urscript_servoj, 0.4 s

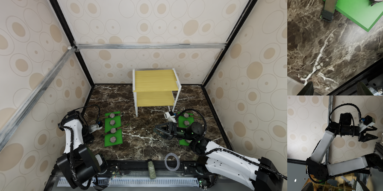R joints 47 50 20 39 -36 89, 139 -19 291, 12 98 12, 10 11 -99, 53. L joints 33 68 49 -71 0 81, 148 400 110, -1 0 -100, -73 -68 1, 55. Camera -119 53 876, 64 0 -77, 0 -100 1
servoj([0.8220, 0.8706, 0.3464, 0.6809, -0.6318, 1.5515]) # right
rq_move(111) # right
servoj([0.5792, 1.1861, 0.8625, -1.2447, 0.0035, 1.4053]) # left
rq_move(105) # left

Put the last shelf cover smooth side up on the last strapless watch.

rq_move(109) # right
servoj([0.6412, 1.1989, 0.9096, -1.2727, 0.0099, 1.3507]) # left
rq_move(103) # left
